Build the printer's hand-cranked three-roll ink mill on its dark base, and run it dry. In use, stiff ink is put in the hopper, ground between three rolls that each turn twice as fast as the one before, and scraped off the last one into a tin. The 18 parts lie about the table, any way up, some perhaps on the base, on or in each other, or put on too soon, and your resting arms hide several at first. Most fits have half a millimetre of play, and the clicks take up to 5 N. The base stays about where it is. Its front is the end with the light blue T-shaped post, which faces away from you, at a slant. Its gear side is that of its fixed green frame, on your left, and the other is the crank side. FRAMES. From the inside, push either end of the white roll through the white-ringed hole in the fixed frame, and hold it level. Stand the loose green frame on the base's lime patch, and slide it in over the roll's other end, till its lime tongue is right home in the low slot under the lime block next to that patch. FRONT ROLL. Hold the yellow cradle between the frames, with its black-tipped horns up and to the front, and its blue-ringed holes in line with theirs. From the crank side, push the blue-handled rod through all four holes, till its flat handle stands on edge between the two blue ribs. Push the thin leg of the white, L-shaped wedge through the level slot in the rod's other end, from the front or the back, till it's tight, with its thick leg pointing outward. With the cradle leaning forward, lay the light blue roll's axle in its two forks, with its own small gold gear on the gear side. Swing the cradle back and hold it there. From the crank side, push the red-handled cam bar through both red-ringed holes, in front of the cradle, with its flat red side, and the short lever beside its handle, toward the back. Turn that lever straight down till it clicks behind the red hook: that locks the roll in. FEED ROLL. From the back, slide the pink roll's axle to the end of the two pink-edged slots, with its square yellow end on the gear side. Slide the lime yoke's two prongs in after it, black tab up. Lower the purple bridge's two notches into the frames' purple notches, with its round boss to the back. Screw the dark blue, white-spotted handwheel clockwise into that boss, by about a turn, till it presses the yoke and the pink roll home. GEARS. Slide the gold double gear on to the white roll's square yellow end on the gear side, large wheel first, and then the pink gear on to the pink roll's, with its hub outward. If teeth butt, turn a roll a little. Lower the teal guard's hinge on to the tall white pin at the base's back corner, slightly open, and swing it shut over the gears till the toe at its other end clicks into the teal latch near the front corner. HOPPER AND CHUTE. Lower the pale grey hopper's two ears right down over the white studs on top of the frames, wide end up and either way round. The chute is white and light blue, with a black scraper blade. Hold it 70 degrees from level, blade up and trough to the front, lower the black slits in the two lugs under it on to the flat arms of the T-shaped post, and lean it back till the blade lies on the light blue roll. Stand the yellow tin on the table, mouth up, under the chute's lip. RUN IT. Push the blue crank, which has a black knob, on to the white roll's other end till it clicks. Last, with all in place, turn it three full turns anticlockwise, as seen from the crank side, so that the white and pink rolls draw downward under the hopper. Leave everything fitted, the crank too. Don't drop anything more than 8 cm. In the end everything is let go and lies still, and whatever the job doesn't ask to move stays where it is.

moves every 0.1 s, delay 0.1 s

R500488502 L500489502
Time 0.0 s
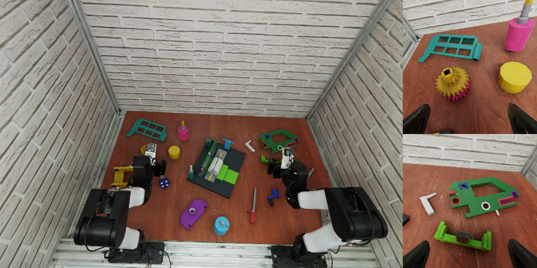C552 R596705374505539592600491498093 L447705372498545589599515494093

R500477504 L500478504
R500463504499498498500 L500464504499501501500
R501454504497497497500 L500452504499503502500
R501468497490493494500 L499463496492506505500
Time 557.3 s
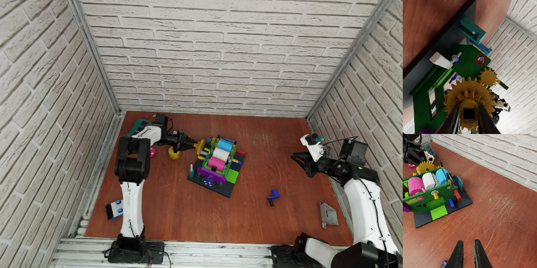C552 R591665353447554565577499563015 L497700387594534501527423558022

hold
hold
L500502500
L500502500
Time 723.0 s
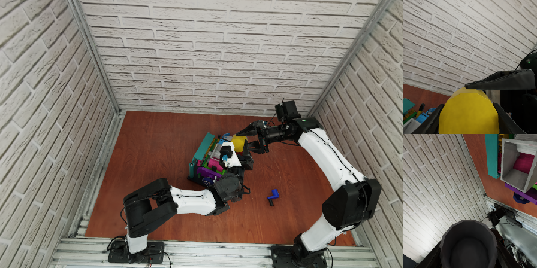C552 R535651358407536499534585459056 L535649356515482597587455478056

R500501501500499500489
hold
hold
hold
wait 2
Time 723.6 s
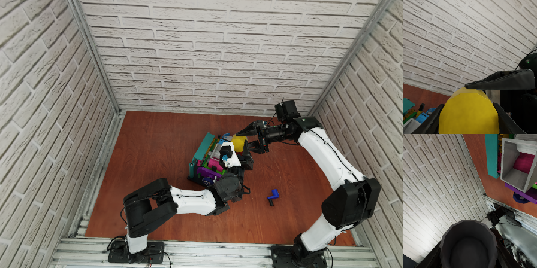C552 R535651358407537498534585459056 L535649356515482597587455479056

hold
hold
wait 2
L501499500500500501516
L501499500500500501516
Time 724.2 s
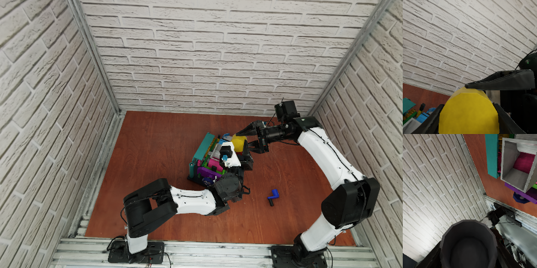C552 R535651358407536498534585459056 L535649356515482597587455479057

L500499500500500501512
hold
hold
hold
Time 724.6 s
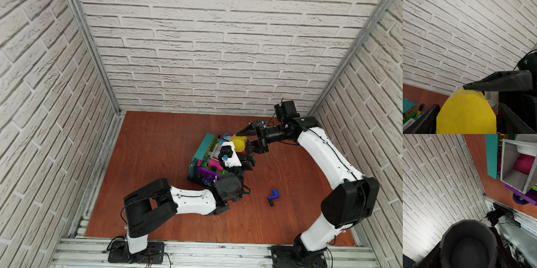C552 R535651359407536498534585460056 L536649356515482597587455478070

L498502489
L496504478
L493506470
L490507464
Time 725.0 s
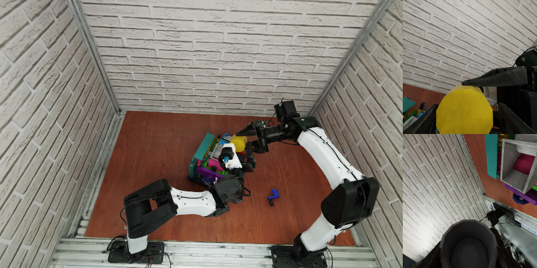C552 R535651359407536498534585460056 L536650353516483597587457478070

R500490499502500500490 L488503476499497497500
R501481498505500499490 L488501487499497497500
R498483509512499497490 L488500497499496497500
R496491519518497495490 L489502500499497498500
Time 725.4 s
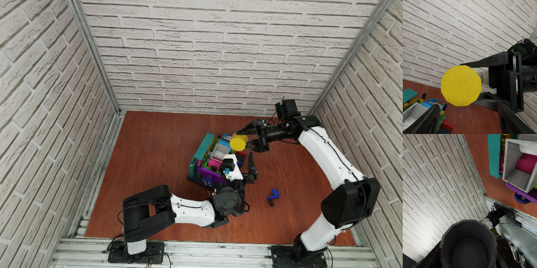C552 R535648359407537499534586461056 L536650345518483597587457476070

R492504529522496494490 L489503503500497503500
R489517535523495492490 L487502506501497508500
R488521538524495491490 L484498520501497515500
R488518541528495492490 L483495533501498521500
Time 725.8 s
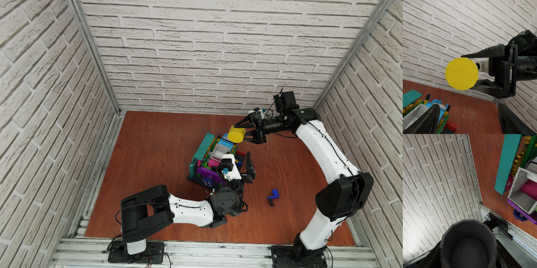C552 R533648368409541504539589479055 L534650346516483597589459478070

R488514542530494492490 L483497540500499525500
R488514541530494492490 L486501541499501528500
R490510531523495494490 L496505527498503523500
R491512529522496494490 L496506526497505522500
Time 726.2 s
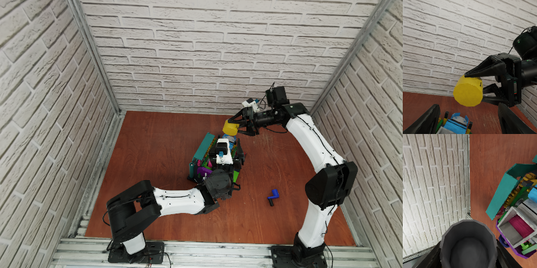C552 R530653380412546510546589502055 L526648359515486598596479483070

R490513532523496493490 L492504528496505522500
R491510528521496495490 L492501523497504518500
R491513531522495494490 L484500526496503518500
R492516532523495494490 L482503525494504519500
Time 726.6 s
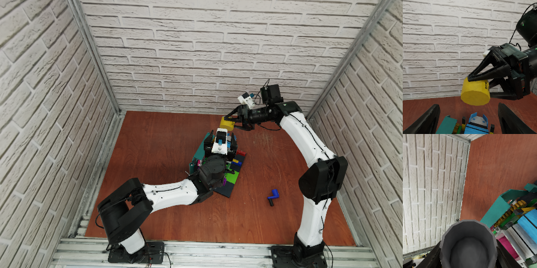C552 R528657388414548515551584519055 L521650368518493598598498482070

R493513529521496495490 L485504521494504516500
R494515529522496495490 L479505522493504516500
R495516531523495495490 L477507520491505517500
R495514529521495496490 L479507517492505515500
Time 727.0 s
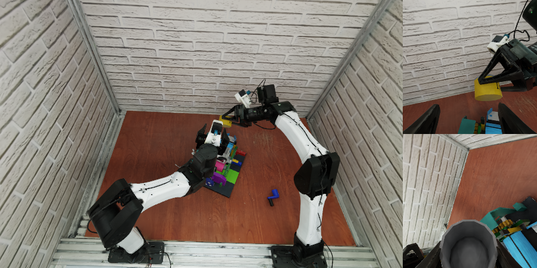C552 R527661395416549521554577534055 L514652375521502598597513479070

R498517531522495496490 L473507516491504514500
R501518531523495495490 L472510512489505514500
R502515530522496496490 L472510511489505513500
R505518530522495496490 L468509508488505512500
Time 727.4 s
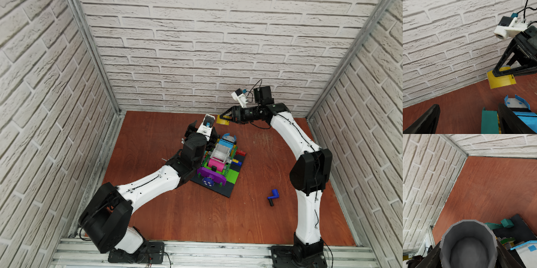C552 R525667402416549525554568549055 L504655381521516596593526475070

R510519531523496497490 L467510504487505511500
R512519531523496497490 L467511502487505511500
R515523528522495497490 L465512497486505509500
R517528524521494497490 L465513492485506508500
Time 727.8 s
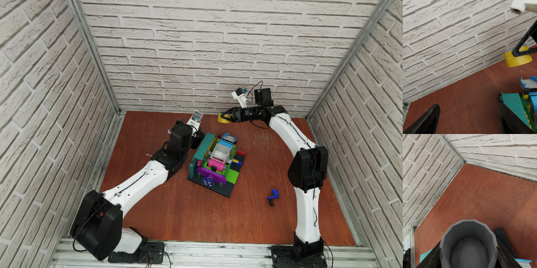C552 R528671410417546531554556563055 L491658383520530593589533470070

R518533521520494497490 L463513489484506507500
R522534516520493498490 L464511485484506505500
R524532512520492499490 L466511480484507503500
R526530510521492500490 L467512476483507502500
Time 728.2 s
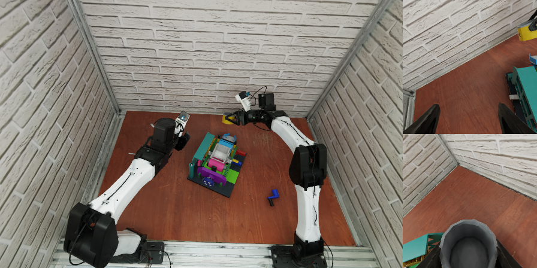C552 R535680416417543536554543573055 L477662380520546586586534462070

R518520507517493501490 L479508481487506501500
R518520503517493501490 L482506478487506499500
R519522500518492501490 L482506473487506498500
R524527497519491501490 L474506468485505497500
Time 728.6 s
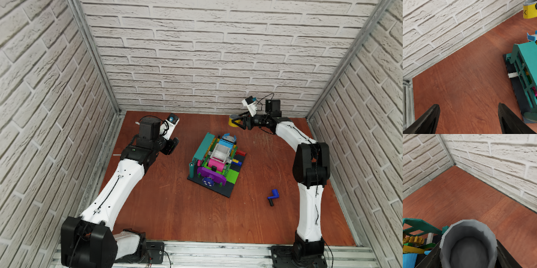C552 R544687419416538539551532580056 L468665374523559578584529454070

R518520497516493501490 L481502475489503497500
R518518497516494500490 L487501471489504495500
R516518495516493500490 L489502466488504493500
R517522493516493500490 L484501460486504491500
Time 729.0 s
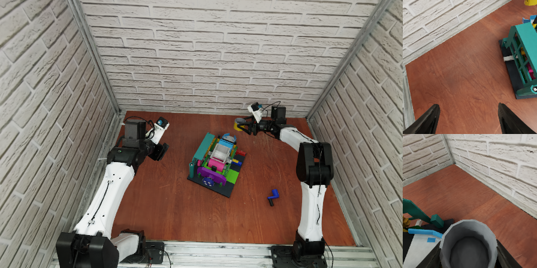C552 R551694418415533541548521585056 L460667366525567570584520450070

R511518493512494500490 L488498470490503493500
R510524493512495500490 L496498472491504492500
R508527493512495500490 L501499474492504492500
R506529491512494500490 L499498474492503492500
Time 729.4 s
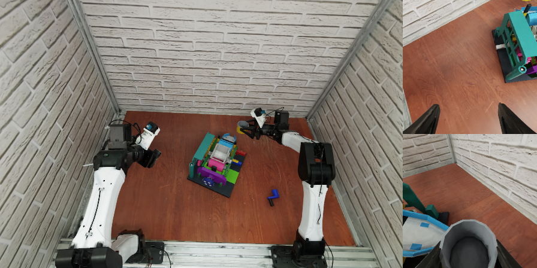C552 R555698417414529541546510588056 L455667356530572562585510448070

R506528492510495500490 L499495479494502493500
R501522495508496500490 L502495486496502495500
R496516497506497501490 L503497492498502496500
R493514498504497501490 L503497497499501497500
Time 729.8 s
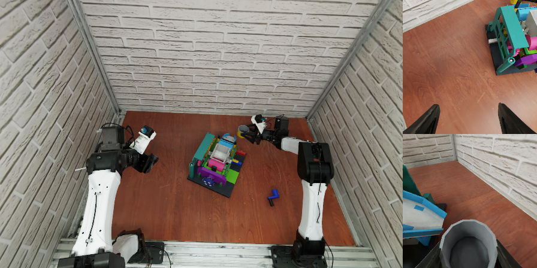C552 R557705416413526541544503590056 L454666351535574558584502446070

R493515497502497501490 L501496499
R493516496 L501496500
R492516496 L501496501
R490515496 L501496501
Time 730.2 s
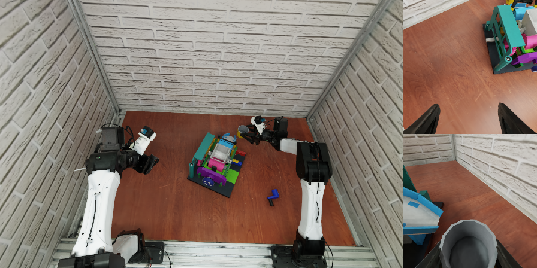C552 R557707417413525542543500590056 L454666350536574557584501446070

R491512496 L500497501
R493510496
R495508497
R497508497
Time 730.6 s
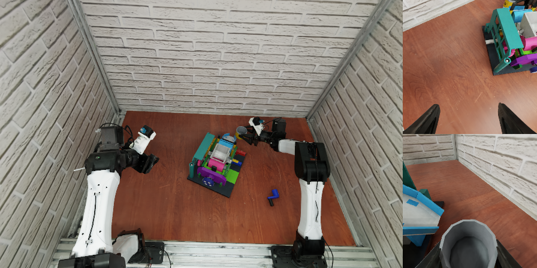C552 R555709417412525541542499591056 L454665350537573557584500446070

R497508497
R497508497
R497507497
R497505497
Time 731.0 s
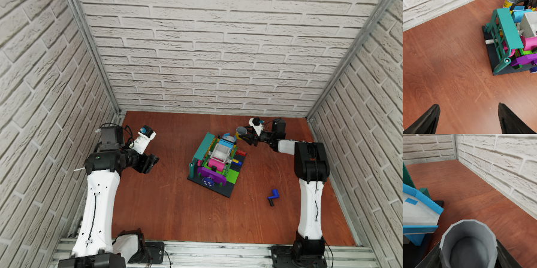C552 R555710417412525541542499591056 L454665350537573557584500446070

R498502497
R498500498
hold
hold
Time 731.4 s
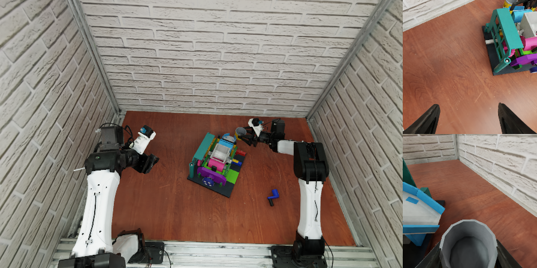C552 R555710416412524540541500591056 L454665350537573557584500446070

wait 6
R497508498
R494516497
R490520495
R487522495
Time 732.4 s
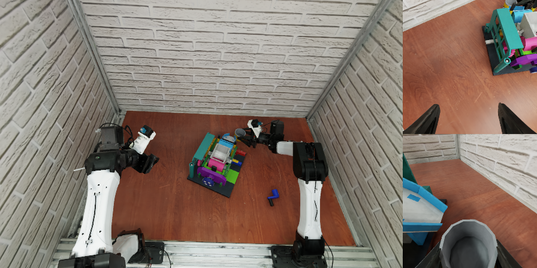C552 R554712415411524540541500591056 L454665350537573557584500446070

R485514495
R485506498
R487500501502503499490
R490499503502503498490
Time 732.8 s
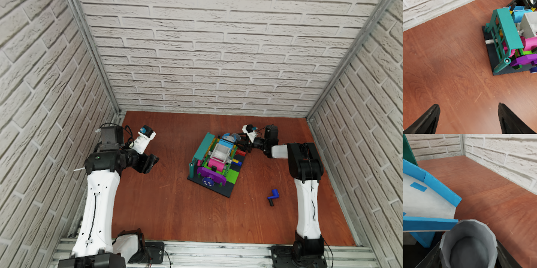C552 R547718411410525537538503592056 L454665350537573557584500446070

R494500504502504498490
R496500504502504499490
R496501504502504499490
R495501503501503499490
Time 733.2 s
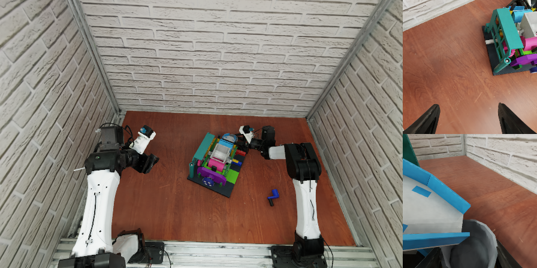C552 R544719410410525537538502592056 L454665350537573557584500446070

R495502503501503499490
R497502503501503499490
R501502504501504499490
R502502504500503499490
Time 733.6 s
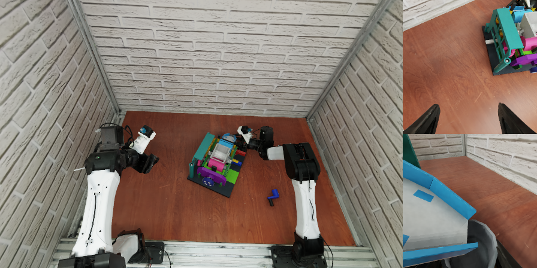C552 R542719410410524537539501592056 L454665350537573557584500446070

R502502504500503499490
R502502504500503498490
R502502504500503498490
R502502504
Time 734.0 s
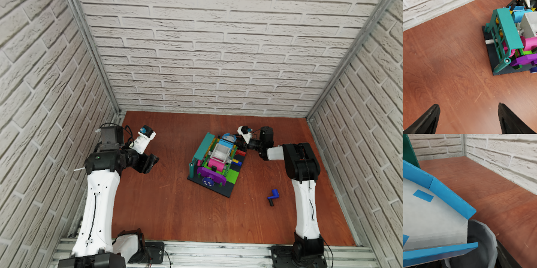C552 R542719410411524538539501592056 L454665350537573557584500446070

R502502503
R502502503
R502502502
R502502502
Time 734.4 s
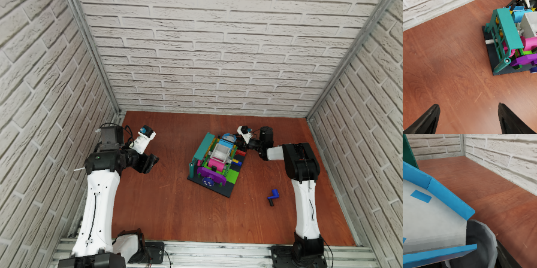C552 R542719410411524539540500592056 L454665350537573557584500446070

R502502502
R501502501
R501502501
R501502501
R501502501
R501502501
R501502501
R501502501
R501501500
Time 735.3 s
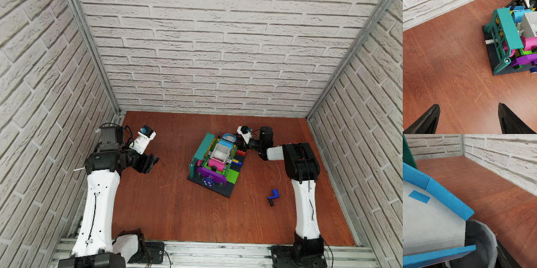C552 R542719411411524539541500591056 L454665350537573557584500446070

hold
R501501500
hold
hold
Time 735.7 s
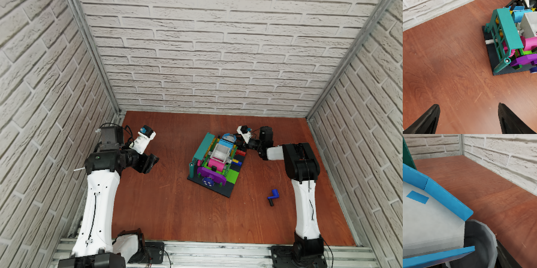C552 R542719411412525540541500591056 L454665350537573557584500446070

R501502499500500500514
R500503499500500500507
R500502499
R498499497501497502500
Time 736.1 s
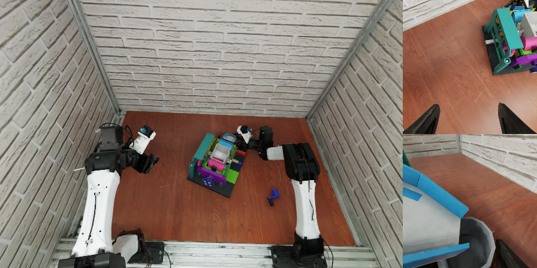C552 R542720412413527541543501590064 L454665350537573557584500446070

R498499497502497501500
R497499497502497501500
R497499497502497501500
R498499497502497501500
R498499498502497501500
R498499498502498501500
R498499498
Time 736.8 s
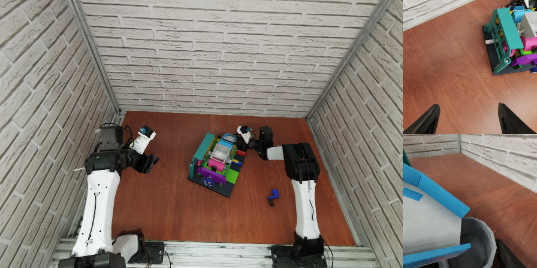C552 R542720411413527541543501591062 L454665350537573557584500446070

R499499498
hold
hold
R512496493
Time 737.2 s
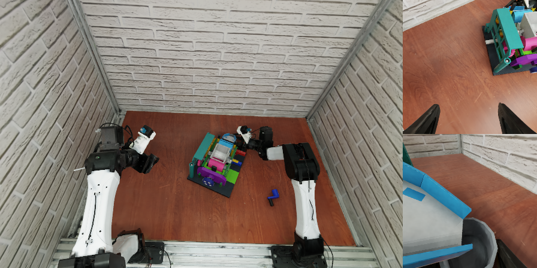C552 R542719411412526540542500591062 L454665350537573557584500446070

R524493488
R536483484
R545472484
R544453490501501497474
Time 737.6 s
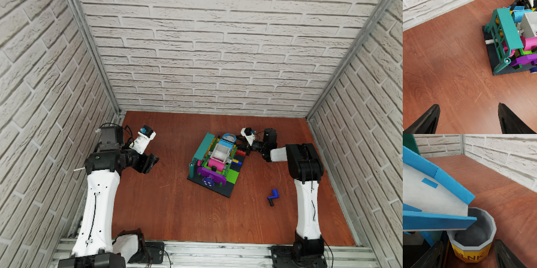C552 R546719408411525539541500591062 L454665350537573557584500446070

R539433496505501496474
R527414507510503493486
R515428507510502495500
R511430513510503493500
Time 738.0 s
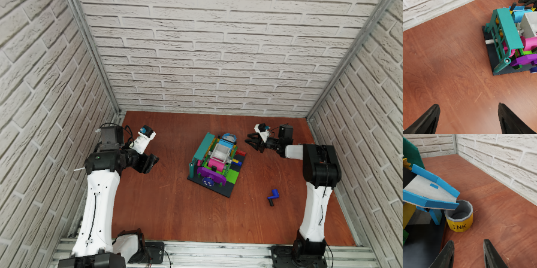C552 R562707407415529544545497589036 L454665350537573557584500446070

R512431516510507490500
R516421520511510487500
R512428515511508489500
R513421513513509488500
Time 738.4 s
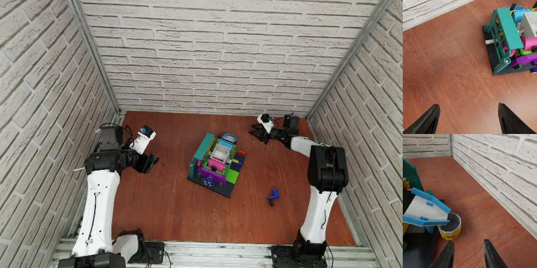C552 R565692412419532549548487587036 L454665350537573557584500446070

R514423509512511487500
R515416506512513485500
R512427503511510489500
R513420500512511488500
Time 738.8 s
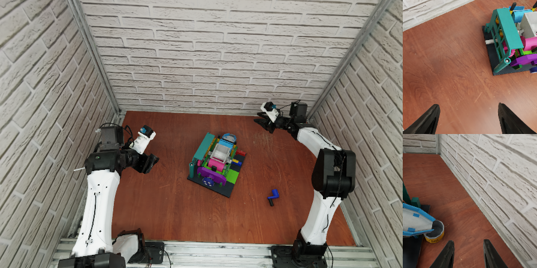C552 R568675416428537559552473581036 L454665350537573557584500446070

R512421490509512487500
R511415482508513484500
R507427480507510488500
R502438470504509489500
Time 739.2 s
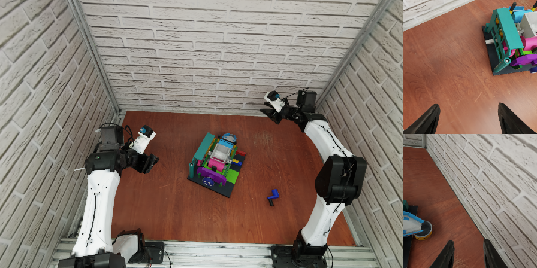C552 R571658415439541567555461574036 L454665350537573557584500446070

R500456461498509490500
R498464456494509490500
R494471451492508491500
R494477449492507493500
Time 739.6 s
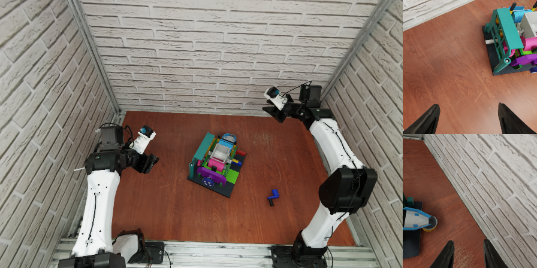C552 R570651407447550568555459573036 L454665350537573557584500446070

R493486447490506494500
R497491459492505496500
R498501462490505497500
R497508461488505498500
